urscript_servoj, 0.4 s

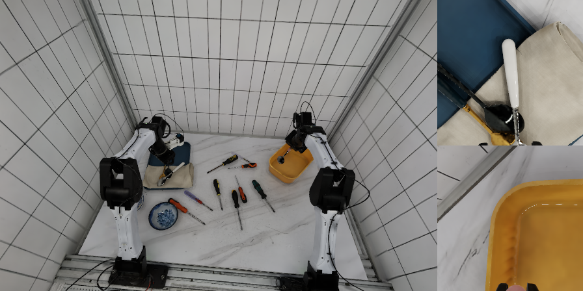R joints 0 136 128 -51 5 42, 586 -313 128, 52 -9 -85, -59 -75 -29, 13. L joints 1 120 105 -65 8 39, 449 287 107, 18 -15 -97, -63 -78 0, 30. Camera -107 21 857, 67 4 -74, 8 -100 2
servoj([-0.0018, 2.3700, 2.2337, -0.8901, 0.0891, 0.7339]) # right
rq_move(218) # right
servoj([0.0146, 2.0878, 1.8343, -1.1357, 0.1433, 0.6817]) # left
rq_move(172) # left

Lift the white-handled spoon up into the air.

servoj([-0.0294, 2.4301, 2.3374, -0.9261, 0.1722, 0.7271]) # right
rq_move(255) # right
servoj([0.0156, 2.0851, 1.8242, -1.1340, 0.1516, 0.6809]) # left
rq_move(171) # left
